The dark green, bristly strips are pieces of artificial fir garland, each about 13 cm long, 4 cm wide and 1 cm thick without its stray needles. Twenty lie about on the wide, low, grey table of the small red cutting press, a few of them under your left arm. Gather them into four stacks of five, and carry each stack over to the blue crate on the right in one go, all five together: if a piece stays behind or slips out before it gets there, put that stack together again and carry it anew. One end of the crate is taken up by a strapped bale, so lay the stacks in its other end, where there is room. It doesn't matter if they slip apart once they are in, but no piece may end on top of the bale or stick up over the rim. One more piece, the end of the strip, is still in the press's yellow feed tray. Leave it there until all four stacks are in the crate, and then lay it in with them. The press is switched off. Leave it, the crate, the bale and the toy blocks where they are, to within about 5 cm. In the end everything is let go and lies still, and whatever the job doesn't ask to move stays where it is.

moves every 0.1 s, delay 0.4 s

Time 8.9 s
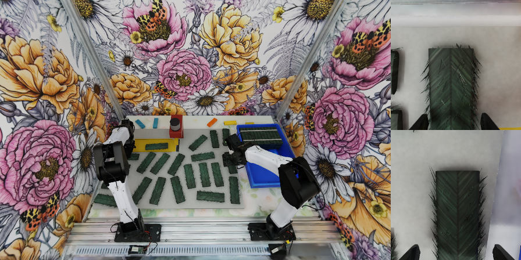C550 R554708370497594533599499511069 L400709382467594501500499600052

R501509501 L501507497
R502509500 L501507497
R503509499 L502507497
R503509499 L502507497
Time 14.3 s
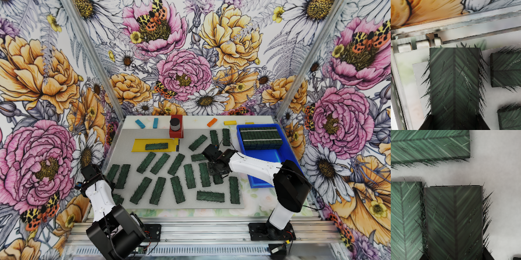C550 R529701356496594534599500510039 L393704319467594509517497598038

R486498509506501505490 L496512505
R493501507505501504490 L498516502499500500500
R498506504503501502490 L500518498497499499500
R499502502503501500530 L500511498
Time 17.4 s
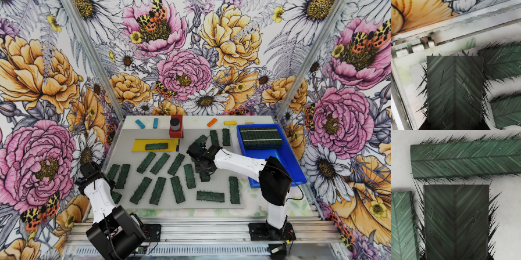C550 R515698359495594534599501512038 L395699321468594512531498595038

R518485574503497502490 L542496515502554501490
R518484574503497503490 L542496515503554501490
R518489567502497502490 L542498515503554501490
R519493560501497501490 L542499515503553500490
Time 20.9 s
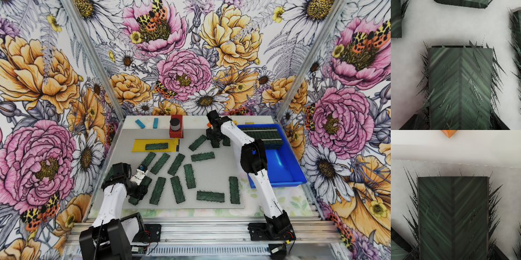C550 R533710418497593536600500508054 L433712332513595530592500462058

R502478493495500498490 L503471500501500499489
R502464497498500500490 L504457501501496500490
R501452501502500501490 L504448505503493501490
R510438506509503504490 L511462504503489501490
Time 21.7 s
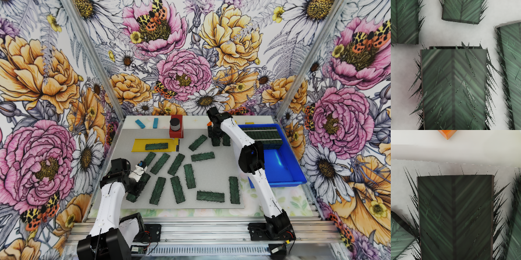C550 R534703417498594534600499507038 L434701333511595531593501463038

R542484514503511501490 L529498508506482497490
R530493515502508500490 L526499509505484497490
R521502513501506500490 L524501509504487497490
R509508513502503500490 L518502508503490498490
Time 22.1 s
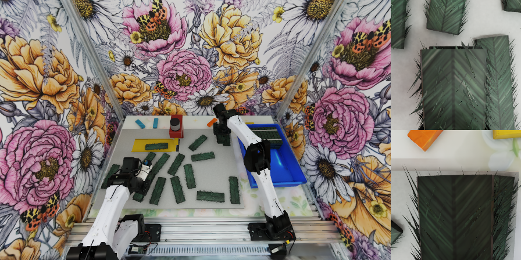C550 R544699418500594535600500500038 L442700332508595531595502470038

R503509512504502500490 L514501508503493498490
R500506509504501501490 L509504508504496498490
R500504506504501500490 L505507508505497498490
R500496506504501501531 L502509506504498499490
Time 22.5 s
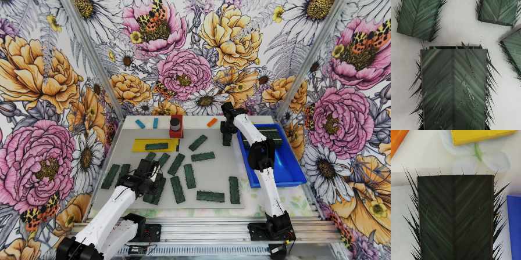C550 R554702421503594533600500491038 L452702332507595531597501478038

R501493505504501501531 L502506506504499499490
R499494505505500501520 L502500507504499499530
R497495506507500502500 L503497507504499499530
R497495505506500501500 L503500508505499499521
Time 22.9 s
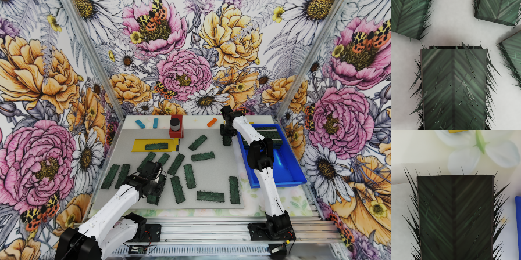C550 R554708421504595530600498490043 L454706332506595530598500481038

R498498504505500501500 L504505509505500498500
R498502498502500500500 L502509502503500498500
R499505491499498500500 L502510496500501498500
R499505491 L502504497
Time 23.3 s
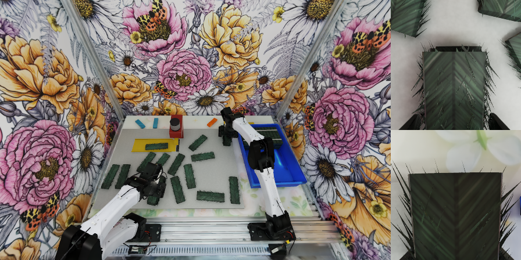C550 R554710421504595532600499490068 L454709332505595531598501481067

R499504492497498499500 L501504496
R499504492497499499500 L501504496
R499504492497499499500 L501504495
R499504492497499499500 L501504495
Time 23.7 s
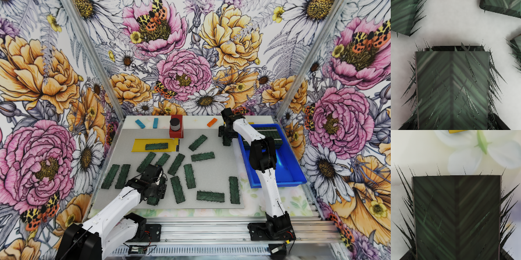C550 R554711421503594535600500490068 L454711332506595532598500481067

R499504492496498499500 L501504495
R499504492496498499500 L501504495
R499504492497499499500 L501504495
R499502492497499499460 L500502495498501500460
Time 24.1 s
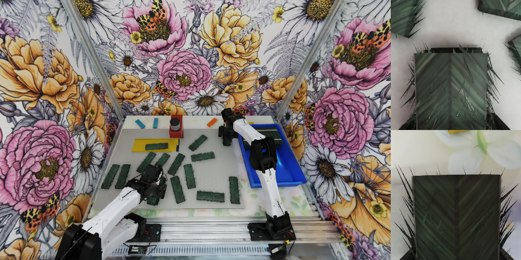C550 R554711421503593536600501490068 L455711332507594533598500481067

R499500492497499499460 L500499495498500500460
R498500492496498499477 L499499494498500501477
R499500492496499499489 L498499494498500501489
R498488492495499499489 L498486496499499501489
R497477492495499499489 L498472497499498500489
R499453493498501500490 L499458500501494500490
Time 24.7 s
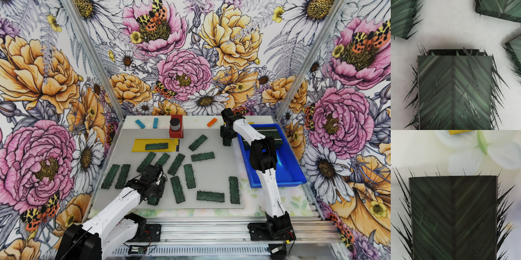C550 R554711421503593536600500490038 L455711332508594533598499481038

R501431493503503501490 L503446506505489499490
R506413494510508503490 L511456510506483498490
R512405494514513504490 L516472511505478498490
R524416484513522503490 L522487510503474498490
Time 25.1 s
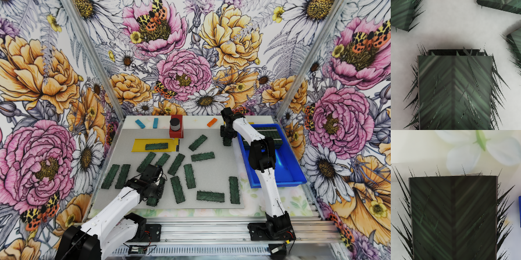C550 R555709420504595532600499490038 L455709331506595530598499481038

R533422480513529504490 L527491511503470498490
R544442469509539503490 L533490513504469497490
R552461463506546503490 L536488515507468496490
R559477459504551503490 L535489515507470496490
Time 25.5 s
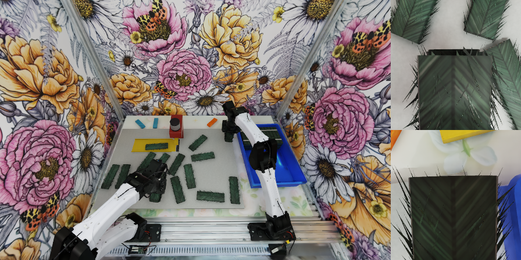C550 R556695419506594533599500483038 L459699332504594534600499492038

R560482456504554503490 L533492513507473497490
R560480456506555502490 L527493512506479497490
R558476456507555501490 L522492511506485497490
R556477457507553500490 L514498511506491496490
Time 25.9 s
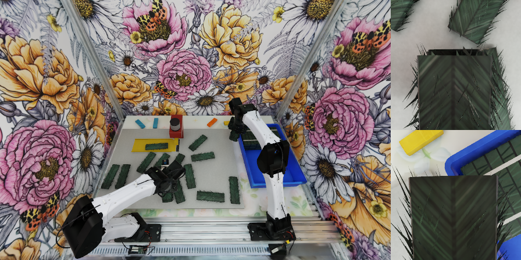C550 R567685409516593532587502450038 L470702333494595530599501514038

R555479458507551499490 L510505512507495496490
R547484463506542499490 L504509508505497498490
R540486469505535498490 L497512503503498501490
R523496481502521498490 L497506502502498502527
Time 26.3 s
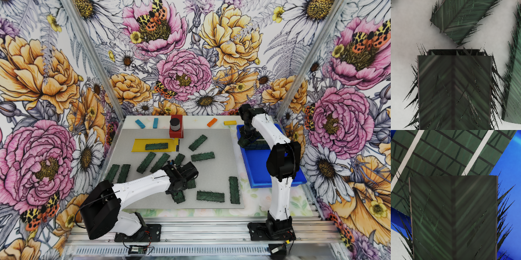C550 R584687395528594517550500414038 L478703334490595529595501530038

R510506490499511499490 L498499504503499501527
R504503495500505499490 L499481504504499500519
R503498498 L498467503504499500500
R502494500 L497455502504499500500
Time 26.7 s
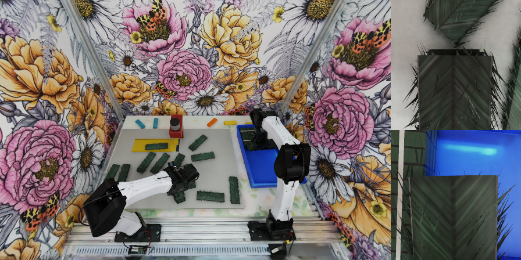C550 R598689385532595503511500401038 L479708335490595530595500532042

R502492500 L497447502504499500500
R502491500 L497448502504500500500
R502491499 L496451501503500500500
R502491499 L491467501501504500500
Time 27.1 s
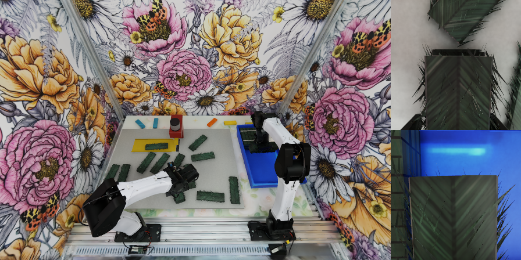C550 R599693383533594499505498400038 L479706334490595530595500533064

R501491499 L485481502499507500500
R501492499 L475492503498511500493
R501492499 L468497505497513500493
R502492500 L460498508498516500500
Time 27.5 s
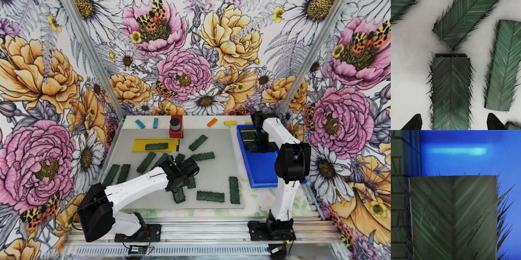C550 R599693383533594500504498400038 L480693336492594532595497532064

R502492501 L457494512500517499500
R501492501 L456494514501518499500
R501494501 L458494515501518499500
R500497500 L459496515501519499500
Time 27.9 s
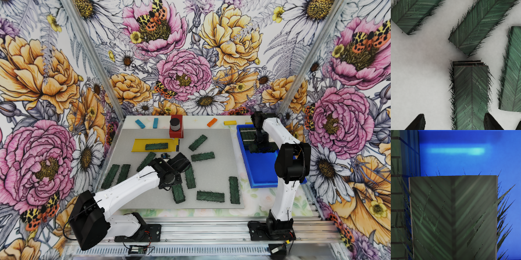C550 R599693383533594499504498400038 L471692337493595529596498528058

L460498516502518500500
L458498518502519500500
L457497521503519501500
L451497526503519502500
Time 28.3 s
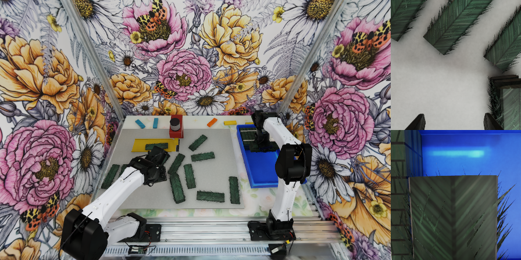C550 R600690383533594500504499400038 L453692340496596527598498521058

L448496531503520502500
L442496533504519503500
L437497533505518503500
L442501527504515503500
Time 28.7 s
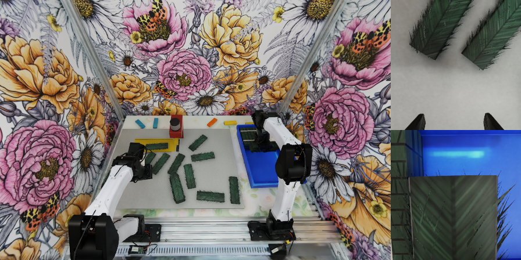C550 R600690383534594501504499400038 L437695344498597524599499514058

L447501524504513503500
L465504512501509501500
L478507501499505499500
L491502499499504499500
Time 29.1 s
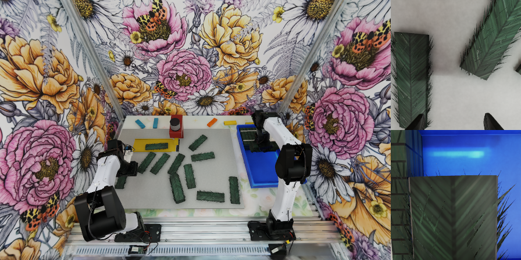C550 R600690383534594501504499400038 L416699349499598519600499506058

L496497502501503499500
L499494505502503500500
L499494505502502500500
L499494505502502500500
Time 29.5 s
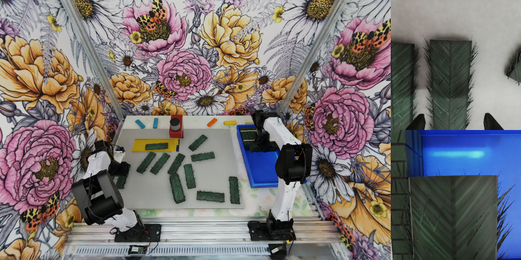C550 R600690383534594501504499400038 L405704350501599515600499501058

L499494505
L499494505
L499494504
L499495503
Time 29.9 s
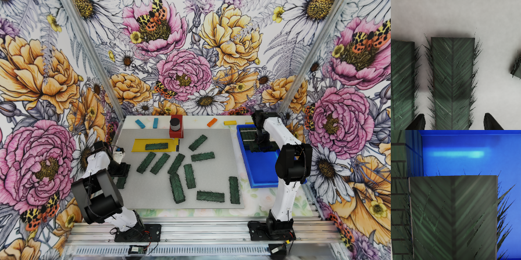C550 R600690383534594501504499400038 L405705349501599515600499500058

L500498501
hold
hold
hold
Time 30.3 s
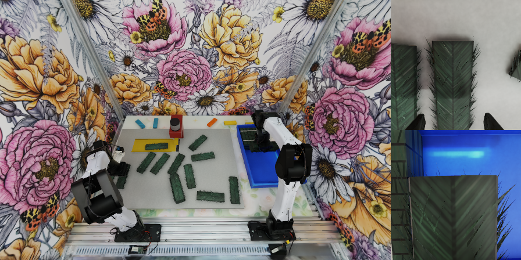C550 R600690383534594501504499400038 L405703350501599516600499498058

R500508506502499500490 L497505503503499501500
R499515511505499500490 L495511506504499502500
R499529510505499500490 L496518505504499502500
R500538509504500500490 L499523501
R500542507503500500490 L501523499
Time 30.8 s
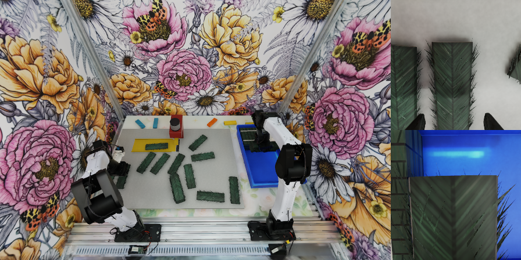C550 R600690383533594501504500400038 L405703350501599516600499498058

R500543507 L501521499500500500500
R500541504501500500490 L501518498499500499500
R500537501 L503517496497500498500
R500530501499500500490 L504514495497500498500
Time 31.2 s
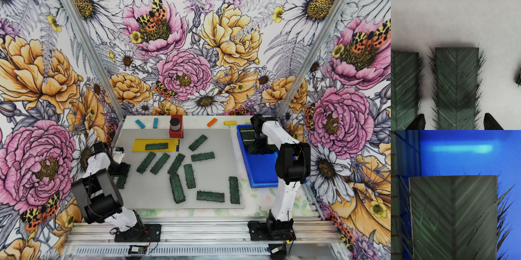C550 R600699384533594503504502400038 L404707351500598519600500499058

R500524500 L504510495
R500520500 L503508496
R500518498498500500490 L503507496
R500515497497500500514 L503507496
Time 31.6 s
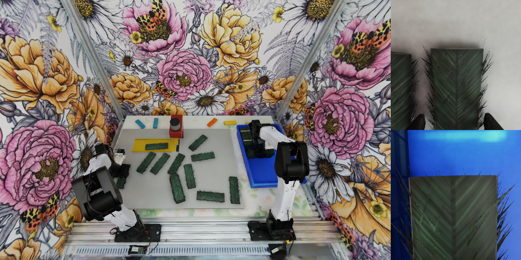C550 R600709384533594504504503400038 L404710351501598518600500499058

R500512497497500500512 L503507496
R500497497497500500509 L503507497
R500483498 L502505498
R500466496498500500506 L501503499
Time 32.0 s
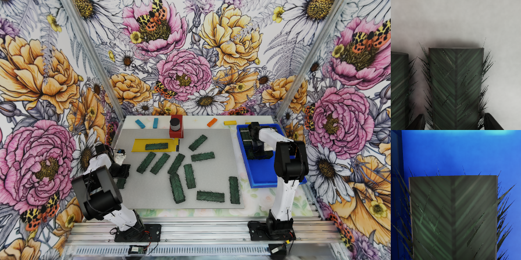C550 R600712384533594505504504400039 L404711351501598518600499499058

R500453493499500500506 L501503499
R501445489 L501503499
R501438490500500500500 L501503499
R497452493501497500500 L501503499
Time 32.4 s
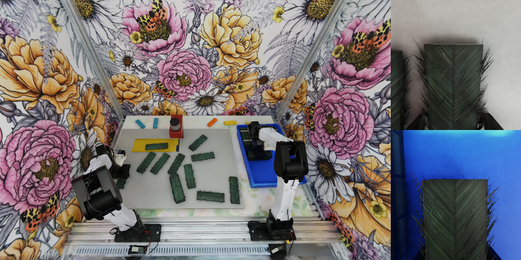C550 R600710384533594504504503400051 L404712350501599517600499499058

R493470493500495500500 L501503499
R486486484496491499510 L501503499
R477490481494487499510 L501503499
R464487476495481499506 L501503499
